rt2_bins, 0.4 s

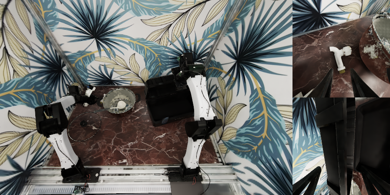R 492 -272 315, 62 0 -79, -77 -22 -60, 92. L 529 339 72, 57 -54 -62, -56 -80 19, 41. Camera -39 -63 796, 62 -2 -78, -1 -100 1

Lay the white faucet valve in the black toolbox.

0 128 128 126 128 129 127 0 133 122 105 129 127 136 145
